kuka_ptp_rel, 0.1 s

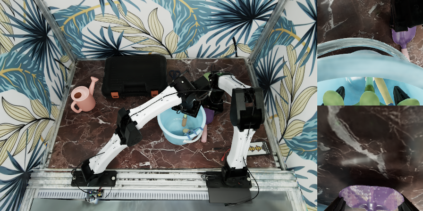R joints 5 118 83 -62 -8 16, 343 -254 25, -16 12 -98, -22 -97 -9, 70. L joints -59 142 151 -87 -5 -34, 283 -120 150, 18 -12 -98, -40 -91 3, 68. Camera -141 -10 940, 50 2 -87, 1 -100 -2

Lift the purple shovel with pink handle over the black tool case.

R: PTP_REL {A1 0.00, A2 0.00, A3 0.00, A4 0.00, A5 -0.01, A6 -0.05}
R: GRIP(52.2)
L: PTP_REL {A1 0.03, A2 0.76, A3 1.56, A4 -1.02, A5 -0.05, A6 -0.24}
L: GRIP(54.6)
